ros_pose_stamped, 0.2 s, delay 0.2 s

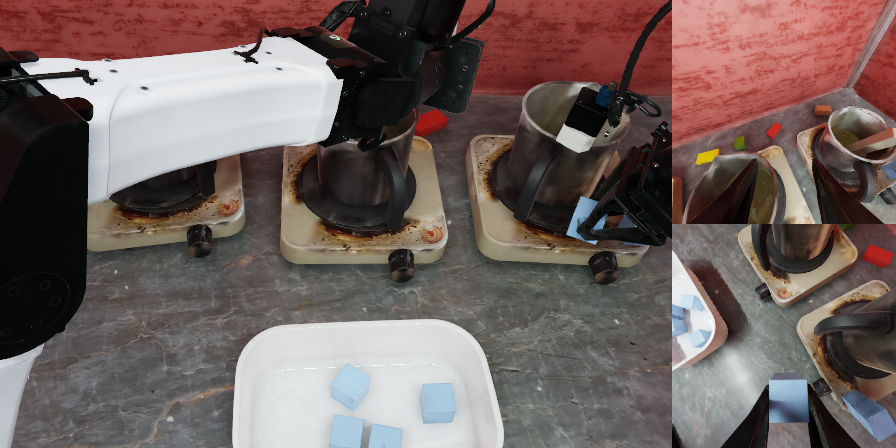R 329 -240 153, 25 46 -85, 87 -49 -1, 29. L 473 -85 242, 84 -36 -40, -40 -92 0, 48. Camera -85 29 599, 67 -2 -74, 0 -100 2
right_pose: {position: {x: 0.3286, y: -0.2402, z: 0.1534}, orientation: {x: -0.832, y: -0.483, z: -0.233, w: 0.140}}
right_gripper: {position: 0.0287}
left_pose: {position: {x: 0.4734, y: -0.0854, z: 0.2420}, orientation: {x: 0.819, y: -0.170, z: 0.536, w: 0.111}}
left_gripper: {position: 0.0481}

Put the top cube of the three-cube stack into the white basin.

right_pose: {position: {x: 0.2953, y: -0.1908, z: 0.1485}, orientation: {x: -0.811, y: -0.524, z: -0.222, w: 0.136}}
right_gripper: {position: 0.0141}
left_pose: {position: {x: 0.4734, y: -0.0854, z: 0.2419}, orientation: {x: 0.820, y: -0.170, z: 0.536, w: 0.111}}
left_gripper: {position: 0.0484}
